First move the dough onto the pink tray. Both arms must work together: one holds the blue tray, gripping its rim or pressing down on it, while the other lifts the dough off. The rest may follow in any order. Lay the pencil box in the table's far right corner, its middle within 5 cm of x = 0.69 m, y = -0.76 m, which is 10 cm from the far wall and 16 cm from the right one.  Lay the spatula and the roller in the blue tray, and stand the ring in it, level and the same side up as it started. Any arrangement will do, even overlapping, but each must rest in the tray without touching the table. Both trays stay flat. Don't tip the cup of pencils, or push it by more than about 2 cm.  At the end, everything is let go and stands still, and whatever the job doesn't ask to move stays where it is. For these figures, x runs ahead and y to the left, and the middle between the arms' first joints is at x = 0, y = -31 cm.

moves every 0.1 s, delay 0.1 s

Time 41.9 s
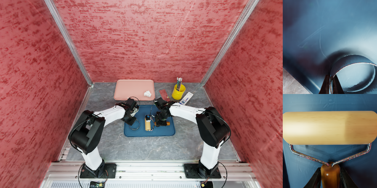C551 R528693339476597497495502600028 L479692341510598517581502442004

R502501499
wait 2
R501501499500500499517 L500500500500500500517
R501501499500500499517 L500500500500500500517
R501501499500500500515 L499500500500500500513
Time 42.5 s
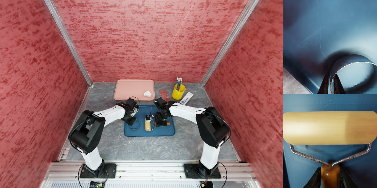C551 R528693339476597496495502600043 L479692341510598517581502442019

hold
hold
hold
R502485502 L499487498
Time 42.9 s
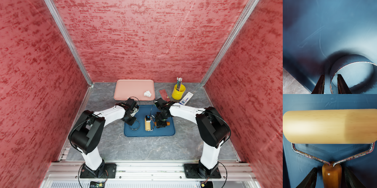C551 R529694338476597496495503600043 L479692341510598517581502442019

R503471502 L499474497
R508459507501503500500 L493460497500499500500
R510449515503506502500 L488448501503497499500
R515453523505514504500 L478453501505494498500
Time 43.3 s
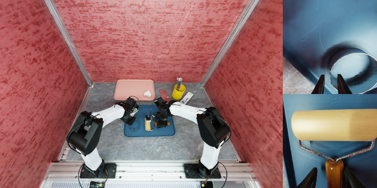C551 R529688339477597494495505600043 L478684340510598516581501442019

R521463528505520505500 L467464499505490498500
R523475530504525505500 L460477497504488498500
R522480533504527505500 L458485495503488499500
R519480534506528506500 L459489494503489499500
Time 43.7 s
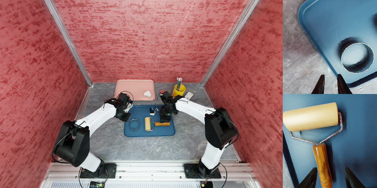C551 R537683346475597500515504599043 L467675340510597523588502452019

R517479536508529507500 L460487496504489498500
R517480538509529507500 L461486497505490498500
R518481538509530507500 L461485498505490498500
R521484539509530506500 L463487498505491498500
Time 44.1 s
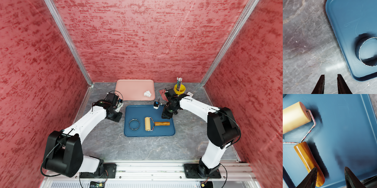C551 R543681356471595511543502590043 L452671339508595529594502467019

R523485540509531505500 L465488497504492498500
R525486543509531505500 L478492497503496499500
R527488545509531505500 L490495497
R528491547509531505500 L499498498
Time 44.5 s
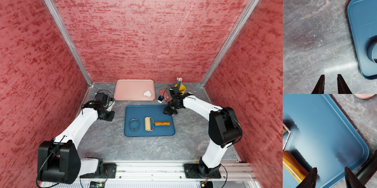C551 R549680364471593521563502577043 L445669339507595531596502474019

R529493549509530504500 L500499498
R521494540508523503500 L499498498
R519492539508521502500 L499498499
R518489538509519502500 L499498499
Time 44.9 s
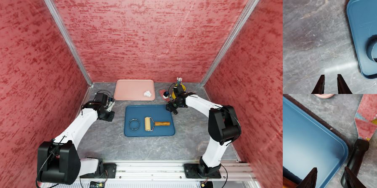C551 R555682371475592529579503561043 L445669338508595531596501472019

R518488540509519502500 L499498500
R517489535508516502500
R516489531508514501500
R514489528507513501500
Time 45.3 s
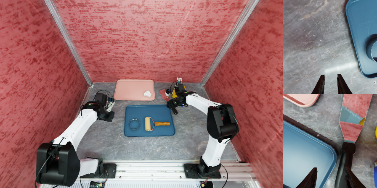C551 R559683377477591534587503550043 L445668338508594532596502472019

R514488528508512501500
R513489528508511500500
R514489527508511500500
R513488526507511500500
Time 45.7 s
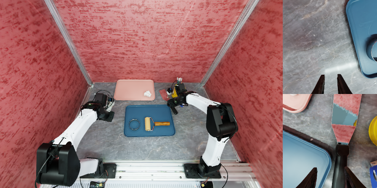C551 R561683380479591536590504544043 L445668338508594532596502472019

R513488526507511500500
R512488524507509500500
R511488521507507500500
R510488518507506500500
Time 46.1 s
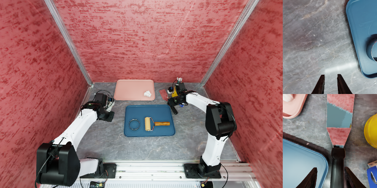C551 R561684382479591537591504540043 L445668338508594532596502472019

R509488518507505499500
R508488517507505499500
R508488517507505499500
R507489515506504499500
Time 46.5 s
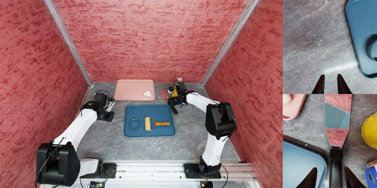C551 R562683384480590539592503539043 L445668338508594532596502472019

R505492511504503499500
R502495506
hold
hold
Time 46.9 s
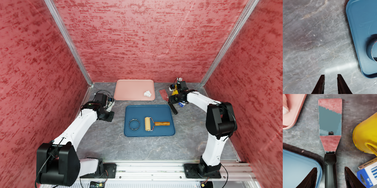C551 R564680387482588544593501536043 L445668338508594532596502472019

R499502498
R499502498
R499502498
R499502499
R499502499
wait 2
